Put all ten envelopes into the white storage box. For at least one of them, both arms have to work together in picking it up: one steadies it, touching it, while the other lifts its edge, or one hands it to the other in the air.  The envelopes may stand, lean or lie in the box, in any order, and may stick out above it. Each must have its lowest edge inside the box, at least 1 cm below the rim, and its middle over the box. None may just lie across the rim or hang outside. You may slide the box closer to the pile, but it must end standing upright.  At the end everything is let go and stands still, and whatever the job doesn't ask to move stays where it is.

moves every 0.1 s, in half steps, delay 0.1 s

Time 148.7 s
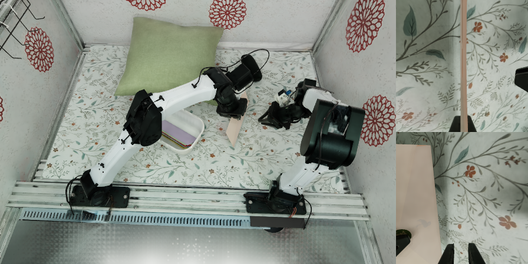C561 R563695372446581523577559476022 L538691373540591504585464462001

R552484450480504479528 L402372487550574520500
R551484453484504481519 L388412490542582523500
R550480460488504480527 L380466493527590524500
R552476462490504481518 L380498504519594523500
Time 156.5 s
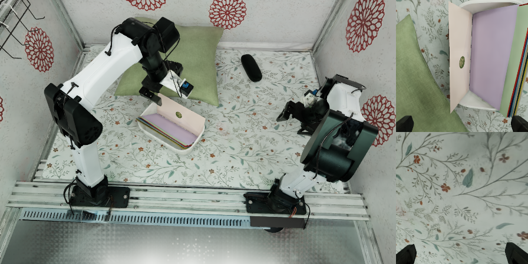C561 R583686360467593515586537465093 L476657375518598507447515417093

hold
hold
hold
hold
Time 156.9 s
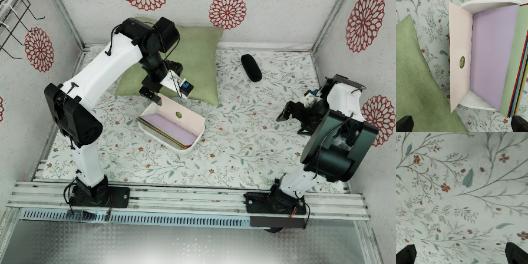C561 R583686360467593515586537465093 L476657375518598507447515417093

hold
hold
hold
hold
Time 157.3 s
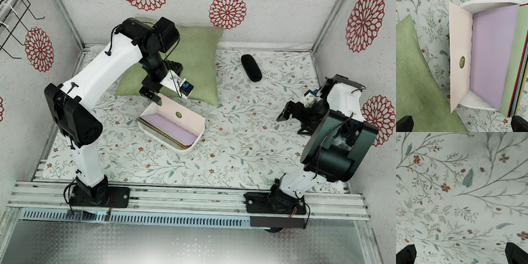C561 R583686360467593515586537465093 L476657375518598507447515417093

done
